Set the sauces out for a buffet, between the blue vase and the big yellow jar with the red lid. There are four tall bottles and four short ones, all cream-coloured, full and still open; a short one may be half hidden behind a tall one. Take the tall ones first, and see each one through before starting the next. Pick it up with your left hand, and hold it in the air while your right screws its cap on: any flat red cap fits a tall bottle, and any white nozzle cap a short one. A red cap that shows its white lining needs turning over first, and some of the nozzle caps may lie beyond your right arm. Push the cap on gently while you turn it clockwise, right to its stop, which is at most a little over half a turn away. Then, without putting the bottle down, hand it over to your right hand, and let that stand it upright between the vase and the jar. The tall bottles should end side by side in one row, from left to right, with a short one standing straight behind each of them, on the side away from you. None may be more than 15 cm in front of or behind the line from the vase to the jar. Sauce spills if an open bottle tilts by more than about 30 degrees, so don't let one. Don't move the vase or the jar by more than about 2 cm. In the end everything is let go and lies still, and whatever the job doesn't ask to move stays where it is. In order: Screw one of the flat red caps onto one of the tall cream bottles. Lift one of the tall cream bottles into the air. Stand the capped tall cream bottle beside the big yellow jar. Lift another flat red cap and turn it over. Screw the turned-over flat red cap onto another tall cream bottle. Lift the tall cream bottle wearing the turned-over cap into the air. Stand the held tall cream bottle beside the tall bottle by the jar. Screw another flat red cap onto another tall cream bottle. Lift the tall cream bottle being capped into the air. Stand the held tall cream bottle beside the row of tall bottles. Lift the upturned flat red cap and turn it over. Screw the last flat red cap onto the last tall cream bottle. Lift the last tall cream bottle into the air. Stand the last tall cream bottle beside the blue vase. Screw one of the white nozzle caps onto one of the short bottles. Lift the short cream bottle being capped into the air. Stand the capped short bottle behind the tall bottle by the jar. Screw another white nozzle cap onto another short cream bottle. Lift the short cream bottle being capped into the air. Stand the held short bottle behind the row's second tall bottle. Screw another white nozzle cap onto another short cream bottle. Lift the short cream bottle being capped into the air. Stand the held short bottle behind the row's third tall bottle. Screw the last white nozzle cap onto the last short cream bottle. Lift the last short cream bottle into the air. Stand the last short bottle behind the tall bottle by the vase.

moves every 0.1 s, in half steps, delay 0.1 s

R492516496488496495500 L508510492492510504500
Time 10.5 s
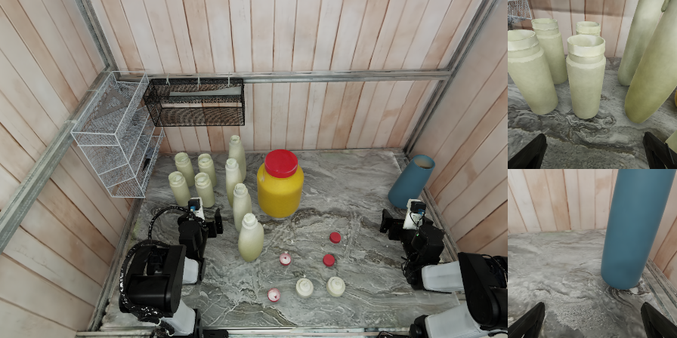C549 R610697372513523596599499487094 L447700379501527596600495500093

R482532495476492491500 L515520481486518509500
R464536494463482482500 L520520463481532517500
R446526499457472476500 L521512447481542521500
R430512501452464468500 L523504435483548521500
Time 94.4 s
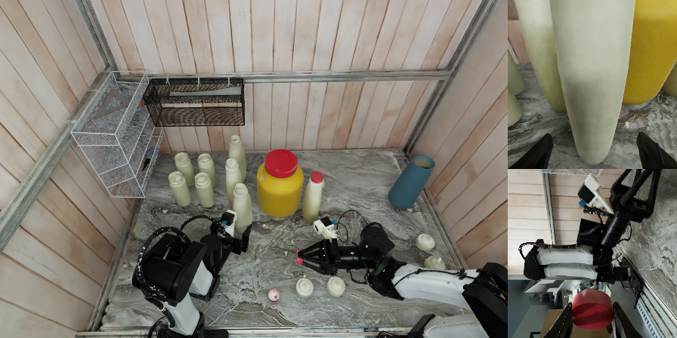C549 R519677325400505504506600503038 L478703370538520590592500461081

L520468549522500493500
L514472535516500495500
L507476522512500495500
L505478516510500496500
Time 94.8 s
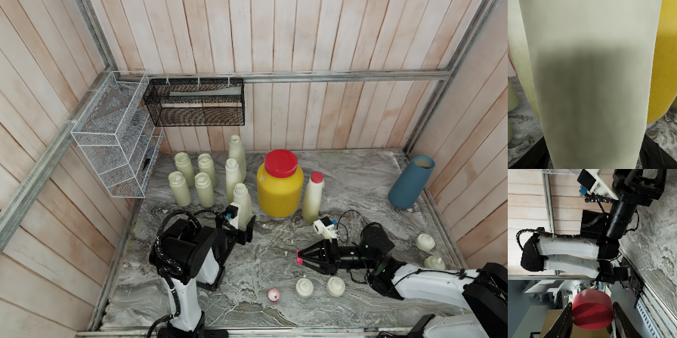C549 R519677325400505504506600503038 L481701377539513591592501461081

L503484512506500498500
L503486512
L503486512
L503486512
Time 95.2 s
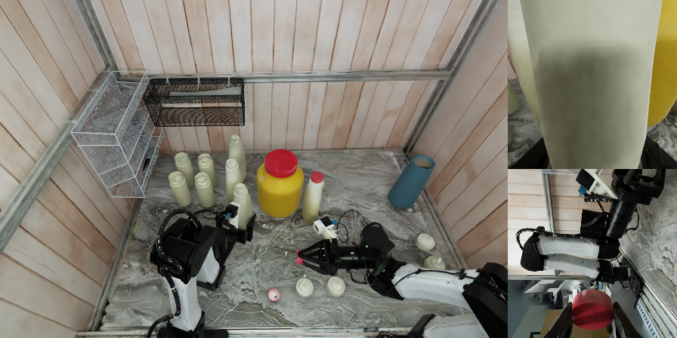C549 R519677325400505504506600503038 L481700378539511592592501461081

L502488508
L500494504
hold
hold
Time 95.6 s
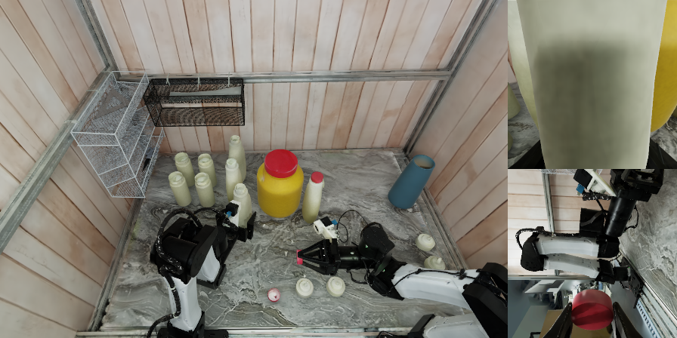C549 R519677325400506504506600503038 L481699379539510592592501461081

L500498502502500500460
L500498500500500500460
L500498500500500500460
L500500500500500500460
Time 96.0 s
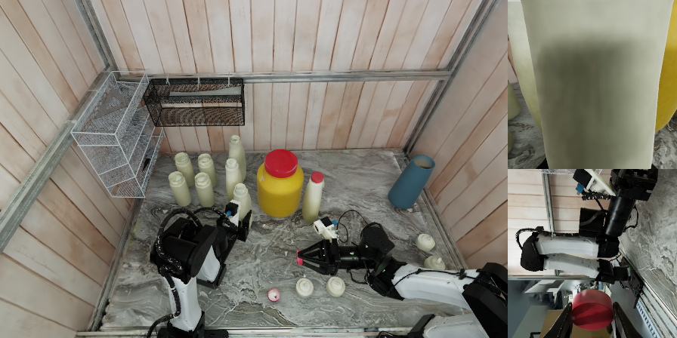C549 R519677325400506504506600503038 L481699379538510592592501462047

L502500500500500500460
L502500500500500500460
L502500500500500500460
hold
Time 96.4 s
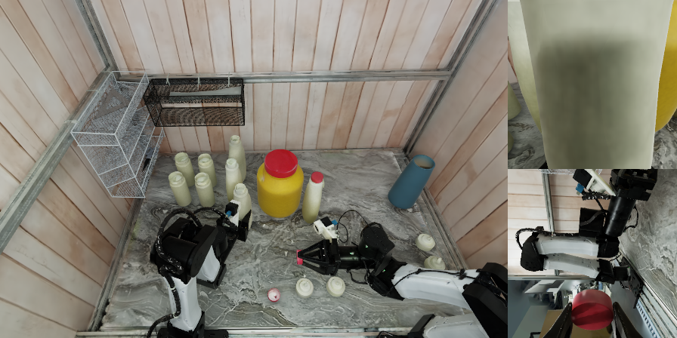C549 R519677325400506504506600503038 L481699379538510592592501461046

L502462502512500495490
L502424504524500491490
L502382504533500488490
L502340504543500484490
L502320504549500482490
L504304506559500479490
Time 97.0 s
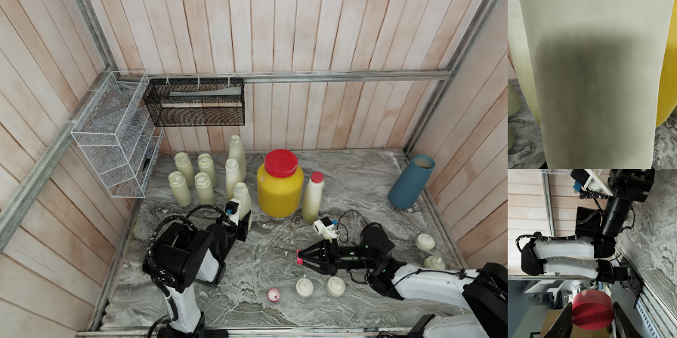C549 R519677325400506504506600503038 L481699378538516591592500461046

L504304510565500477490
L507306512569500475490
L507306514571500475490
L507306514571500475490
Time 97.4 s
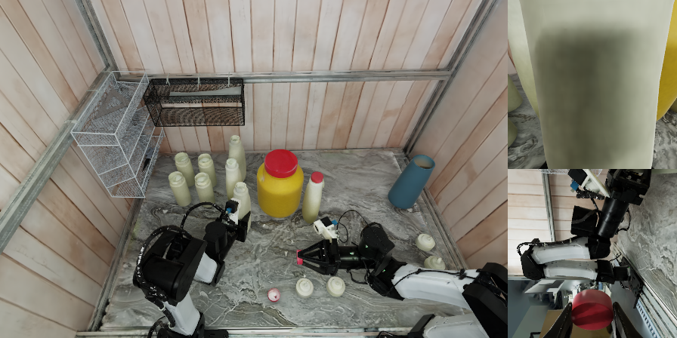C549 R519677325400506504506600503038 L480699377538520590592500462046

L507306514571500475490
L507306514571500475490
L507306514571500475490
L505312514571500475490
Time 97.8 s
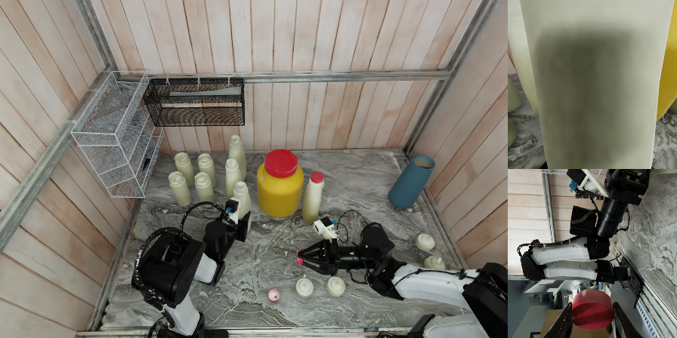C549 R519677325400506504506600503038 L481697378538519591592499461045

L502330510567500477490
L500358502559500481490
L498382496551500484490
L496394492547500486490
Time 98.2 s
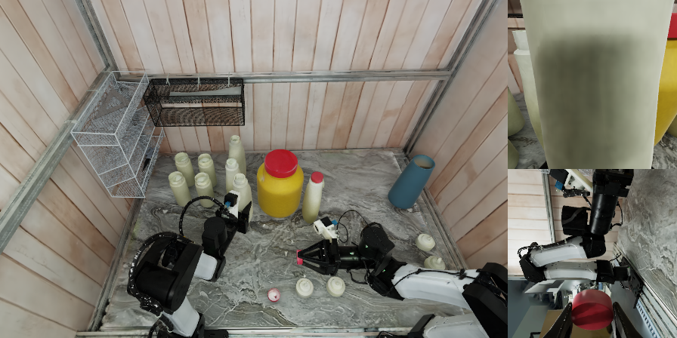C549 R519677325400506504506600503038 L482688380539508592592500461045

L496394492547500486490
R498506506510502494490 L505406482542508490490
R496512510521502485490 L515418471536518494490
R491498520541502476490 L530422451534532500490
R486474533559500473490 L543432432530544507490
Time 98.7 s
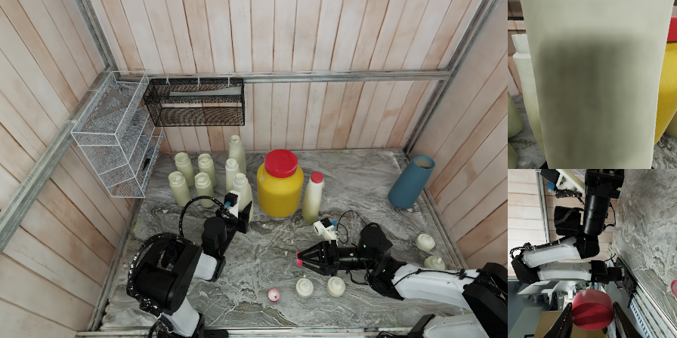C549 R520681326401513505513599508038 L483685379543506590590501457045

R484442539573496470490 L556448417527556513490
R486434537574494466490 L564466413521562517490
R493438528566494459490 L572496412513568521490
R501440524560492455490 L578518410509570526490
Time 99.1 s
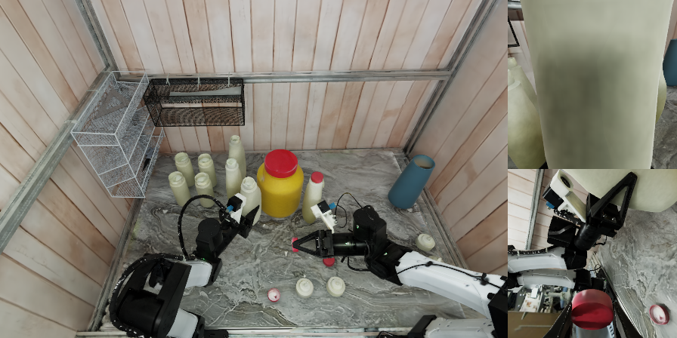C549 R517669333403523511525587542038 L492678369564502577576509436045

R511436521554490451490 L582534412503574526490
R519432519552490449490 L584540416499574524490
R527428523559484445490 L588530420499576520490
R535434526567482441490 L597512425503580516490
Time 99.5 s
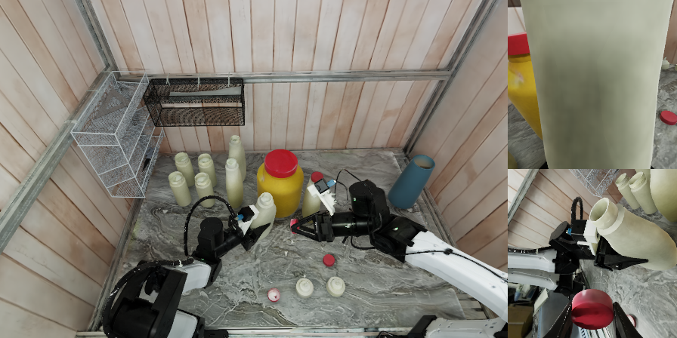C549 R517656338408536516537567564038 L500686359581515556555511417045

R537448528581472436490 L597502431505580512490
R541456524593464431490 L593508433501580512490
R543472516601454425490 L587520436497574512490
R545482510602446423490 L581532436493572514490
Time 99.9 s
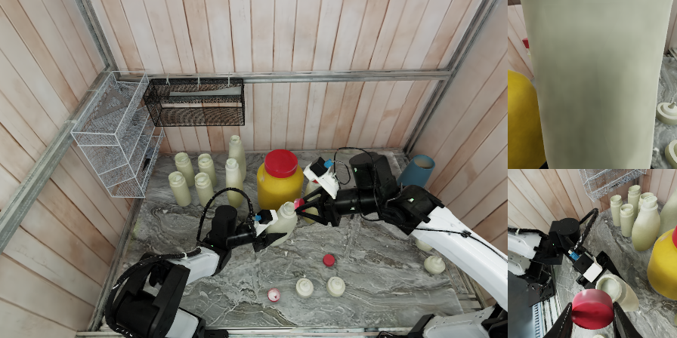C549 R520642345419553526539514591038 L516684352595521524521517404045

R546494504598438417490 L573536440491564514490
R544500498594432413490 L567534445491558512490
R544506492586424412490 L556528451490548510490
R549514488580418408490 L548524456490544506490
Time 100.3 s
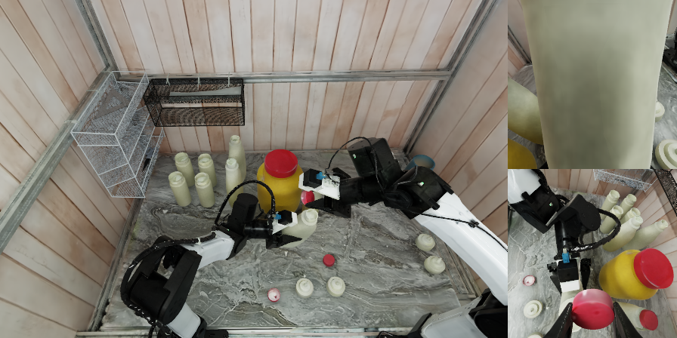C549 R525640347432566532509464593038 L526686349595529507501518402045

R555520483568410405490 L534518460492536502490
R557526479559406401490 L524514465492532498490
R557532473544406406490 L514512465492528496490
R557538469532410410490 L510512465490526496490
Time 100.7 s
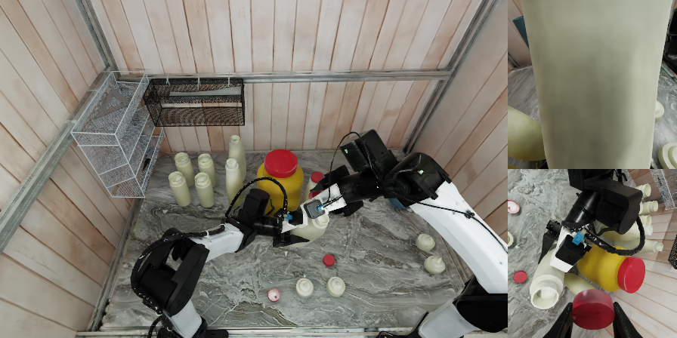C549 R531641347453582534446443562038 L531687349594533500493521403045

R554542467516424425490 L508510466488524495490
R549544468507438438490 L508508464488524495490
R539538468498460456490 L508508464486524495490
R529530471495476470490 L508508464486524495490
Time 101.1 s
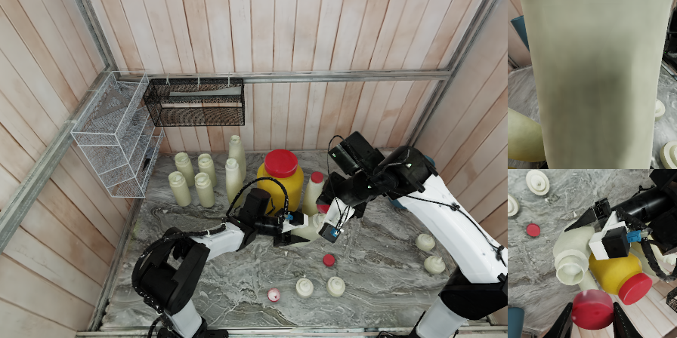C549 R536647344471592528414462535038 L531688349594534500492522403045

R519518477493488482490 L506506464486522495490
R513514481493494486490 L502500464488520493490
R511510483494496490490 L502492466492518492490
R509510484494498492490 L503486472494516490490
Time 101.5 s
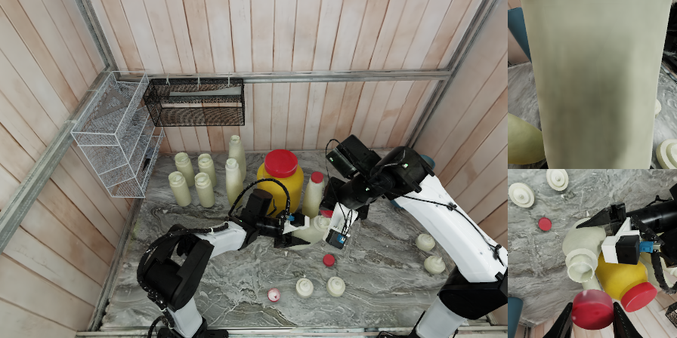C549 R538649343474593527411467530038 L532690348594535496489518402045

R507508486494500494490 L501488476494514492490
R507508486492500494490 L501492482496510494490
R505508488494500494490 L499494488498508496490
R504506492496500496490 L500498494
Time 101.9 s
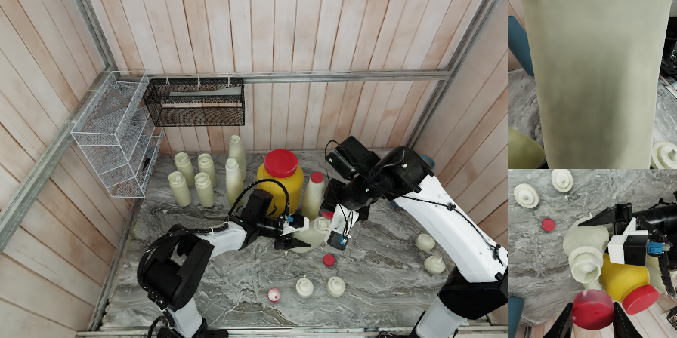C549 R538649342476594525410469530038 L532689345594532490484517403045

R502500496
hold
hold
hold
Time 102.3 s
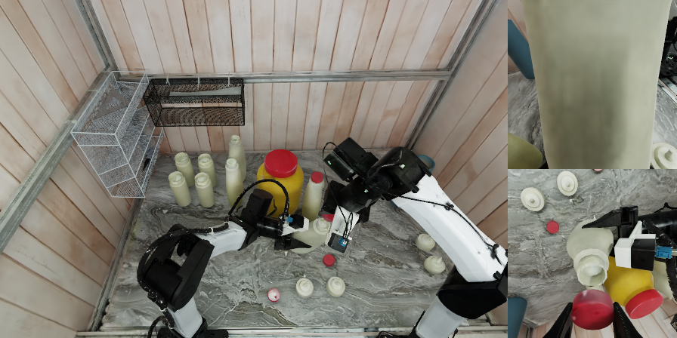C549 R539650341478595523409471530038 L532688344595530488482517403045

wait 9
R496504490498502500490
R489512479498502498490
R487522477496500494490
R487530481494500492490
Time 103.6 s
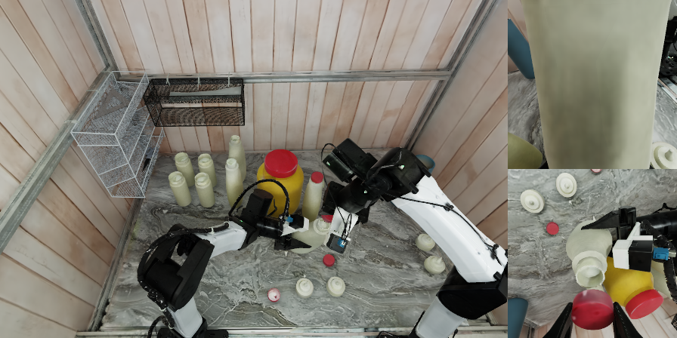C549 R537651339479595522409472531038 L532688344594531488482517403045

R494532494496502494490
R494538502496502494490
R492544506
R490538506
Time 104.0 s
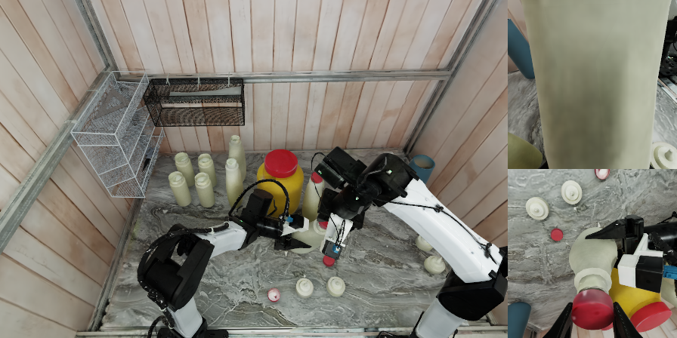C549 R536656339482596519408476532038 L532689344594531488482516403045

R490534506
R490532508 L500492502
R490528506 L502486502
R488532507 L502482502504500494490
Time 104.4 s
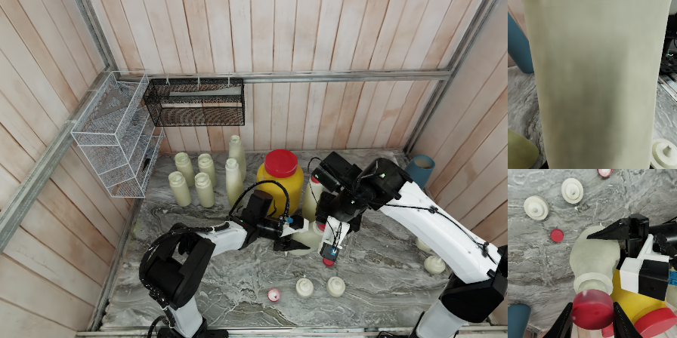C549 R537659339482596521408476532038 L531691344594533488483514402045

R486536507 L504482500504500494490
R486534505486544511490 L504482498504502494490
R488532503477588519490 L506480496504502494490
R488532501467624528490 L506480496504504494490
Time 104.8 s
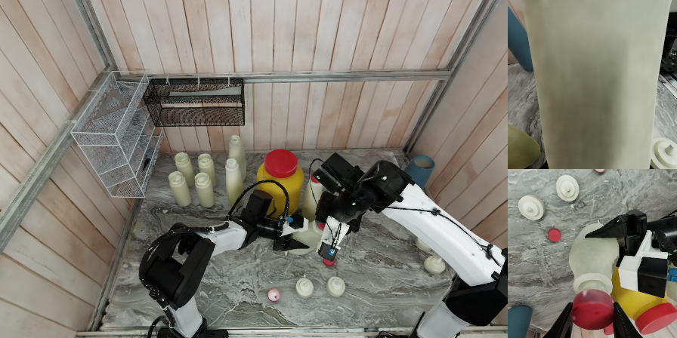C549 R537659340481596523413473541038 L531691345594534489484514402045

R486530501464640534490 L506480496506504494490
R486528499462650536490 L504482496506504494490
R486528499460656538490 L504482496506504494490
R486528499460658538490 L504482496506504494490
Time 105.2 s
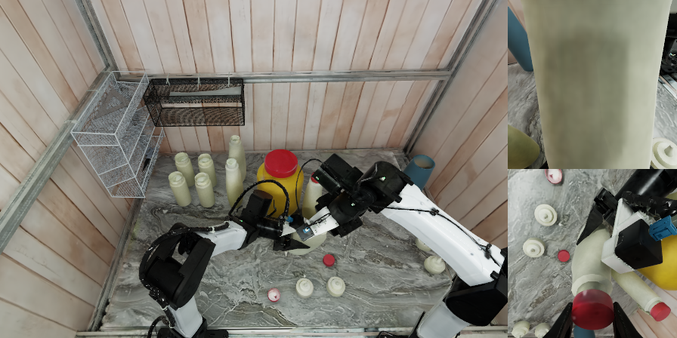C549 R537660340482596523461472588038 L531691345594534489484513402045

R486528499460660538490 L504482498506502494490
R486530501460660538490 L504482498506502494490
R484530501460660540490 L504484498508502494490
R484530501460660540490 L504484498508502494490
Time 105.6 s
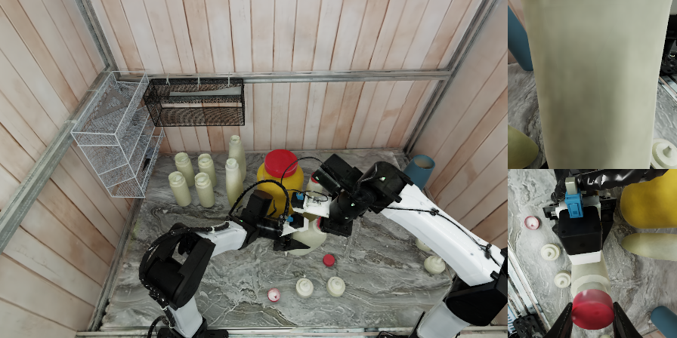C549 R537660340482596523538485591038 L531691345594533489484512402045

R486528501460660538490 L502486500508502494490
R486528503460662538490 L502486500508502494490
R486526503462662538490 L502488500508502494490
R488528507462662536490 L502492502506502496490
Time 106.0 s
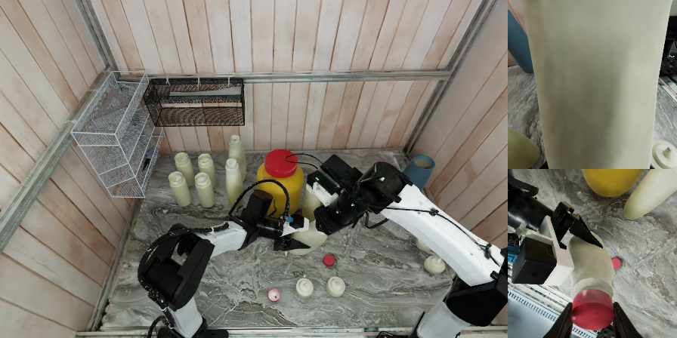C549 R536660339480596521595513530038 L532690344594533489484514402045

R488528507462662536490 L502492502506502496490
R490526506462664536490 L502492502504500496490
R492524508462666534490 L502492502
R492520508462666534490 L502492504
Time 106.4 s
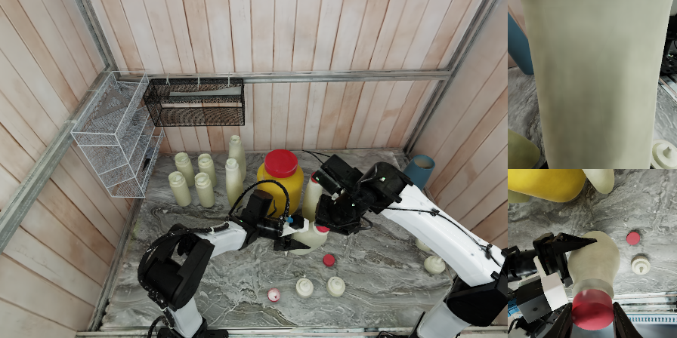C549 R536660339479596520584528454038 L532690344594533488483515403045

R494514508464666534490 L502492506
R500500500500500500490 L502492510504498496490
R500500500500500500490 L501488524512494495490
R498500504502492500490 L501488530516492495490
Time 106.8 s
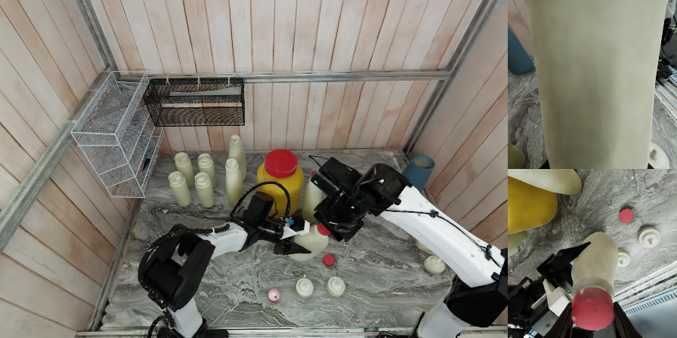C549 R536660337481596519568527431037 L532690341593532484480510402045

R498504502 L501492522514494497490
R498506502 L503494520514496497490
R498506500 L503494520512496497490
R498506500 L503494518512496497490
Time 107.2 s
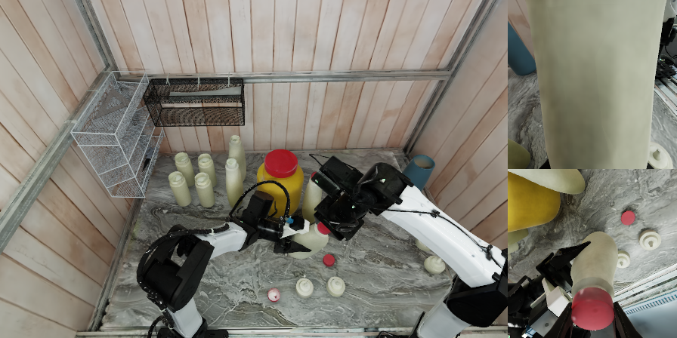C549 R536660337481596520568527432037 L532689342594532485481511402045

R498506500 L505494516510496498490
R498506500 L505494516510496498490
R498506500 L505496514508498498490
R498506500 L505496512508498498490
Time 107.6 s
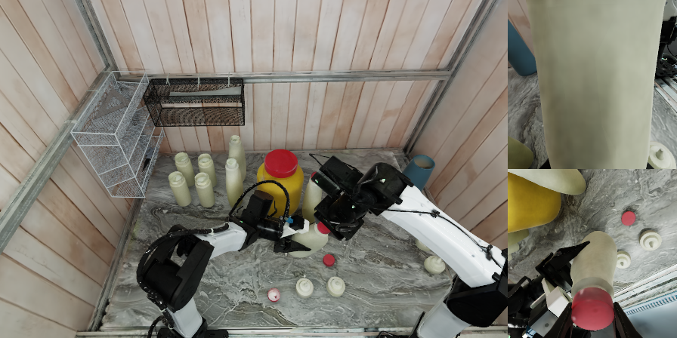C549 R536660337481596520567528432037 L532689342594532486481512403045

R498506500 L505496512508498498490
R500506500 L504496510508498498490
R498506498 L504494510506498498490
R498504498 L506494508506500496490
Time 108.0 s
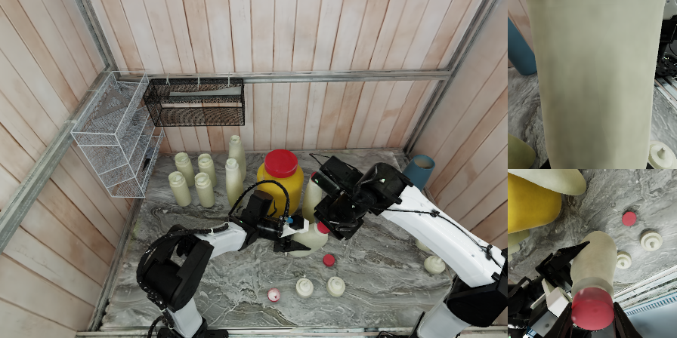C549 R536660338481596521567528432037 L532690343594532487482513402045

R500504496 L506494508506500496490
R500504496 L506494508506500496490
R494490502504500506490 L502512506502496502490
R490476506508500510490 L498530506496494508490
R490476506508500510516 L498530506496494506490
R490476504508500510516 L496528506496494506490
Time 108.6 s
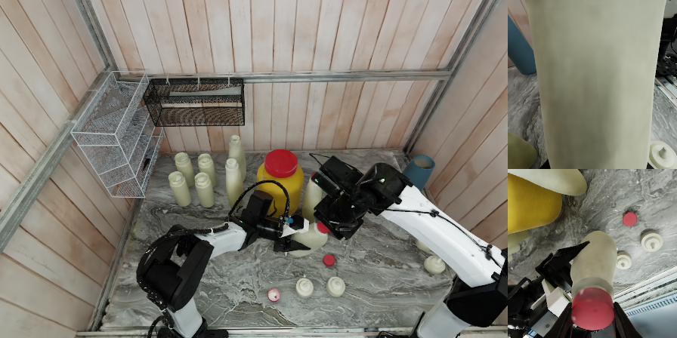C549 R536660338481596521567528432037 L532690343594532487482513402045

R490476504508500510515 L496528506496494506490
R496478506508500508500 L496528500494496506490
R498478506508500506500 L496528496492498506490
R500478506508500506500 L498528494492500506490
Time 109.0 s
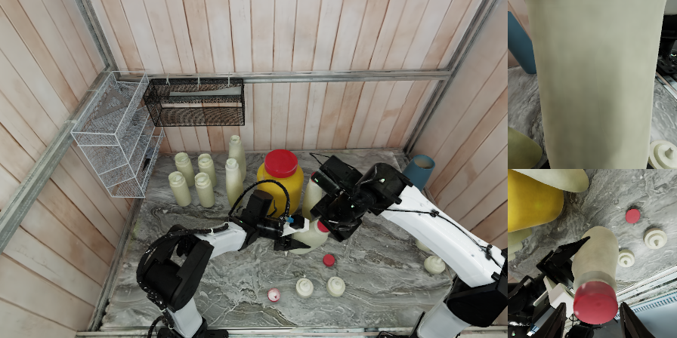C549 R535660338479596520566530431052 L532690344594533490484516402045

R500456502512494509538 L500504490486508495490
R502434498515490513538 L501480486479516483490
R490400506531458521520 L503448480471526471490
R483384511545430524500 L505414472466536460490
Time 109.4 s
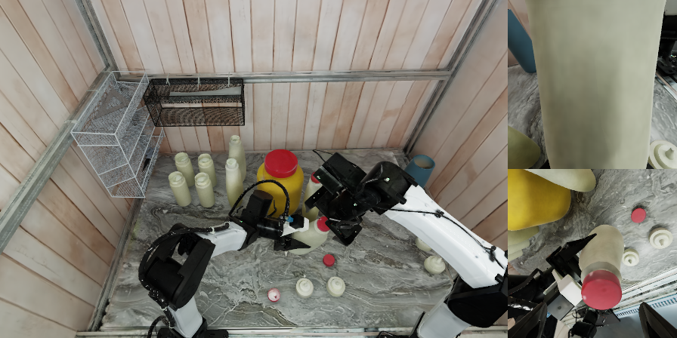C549 R534655339474593524567536434090 L532690345594531489484512402045

R489404513555406513500 L505414472468536461490
R491428512560392503500 L503428472472532469490
R490456510562384491500 L499458472479524483490
R486472511563380483500 L495486478482516493490
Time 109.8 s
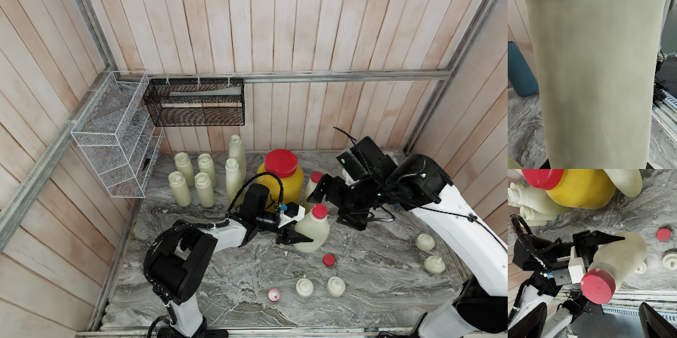C549 R533642341455585529584551481090 L533677343596511475474506404045

R486484507565378479500 L495504486484510501490
R488490505567378477500 L496514492484506503490
R490496504567378477500 L498520496484502505490
R494502502567378477500 L498520500486500507490
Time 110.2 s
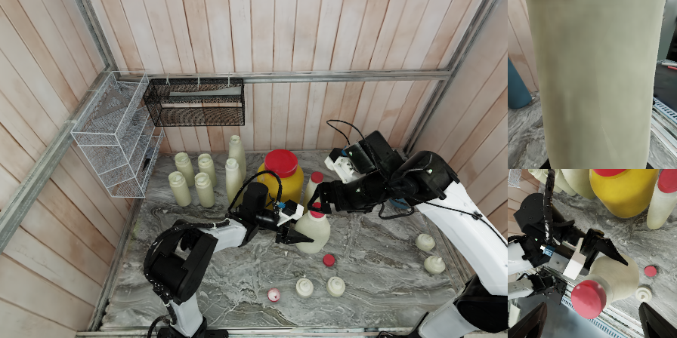C549 R533641341449582525583538542090 L533675342595507470469506405045

R494508502563386479500 L498520500488498507490
R494510502559392481500 L498516500490498506490
R494506502549410488500 L498514498492500506490
R494500502542424492500 L498514498492500504490
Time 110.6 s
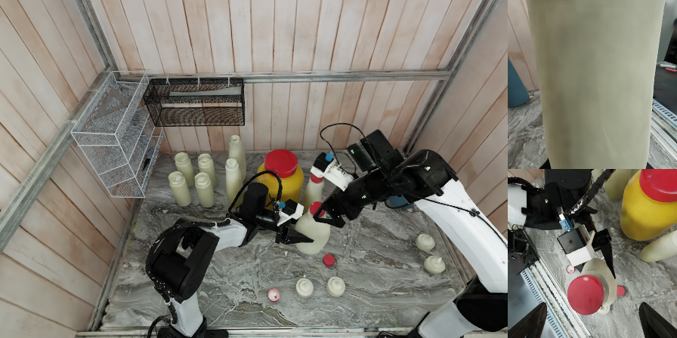C549 R534643342448583521557516580090 L533676342595508470470503405045

R494500500530446495500 L498512498494500504490
R492500500520462497500 L498506500
R492500500512476499500 L498502498
R492500500506486502500
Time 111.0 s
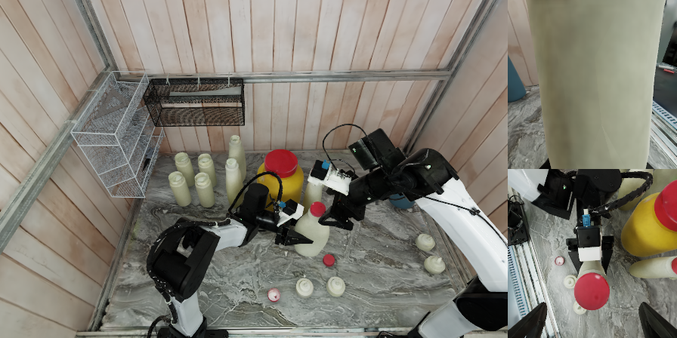C549 R534643342446582520536501593090 L533678342595509470470499405045

R492500500502490504500
R492500500500494504500
R492502500500494504500
R494502502
